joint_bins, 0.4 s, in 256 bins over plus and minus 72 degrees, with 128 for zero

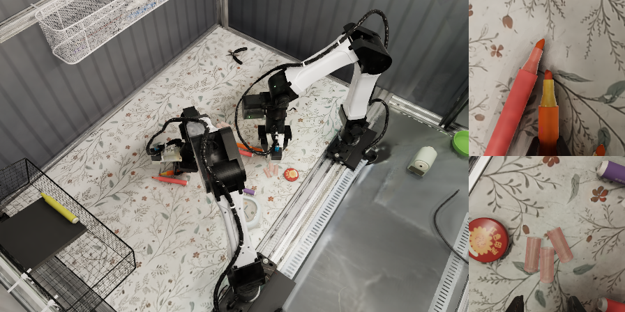R joints 42 94 56 -50 -19 -81, 166 -76 64, -20 27 -94, 82 57 -1, 32. L joints -34 126 88 -46 -29 -80, 396 135 16, 33 37 -87, 73 -68 -1, 14. Camera -95 497 998, 32 -44 -84, -81 -59 0

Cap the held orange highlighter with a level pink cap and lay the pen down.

128 128 128 128 128 128 84 127 120 135 116 129 132 0
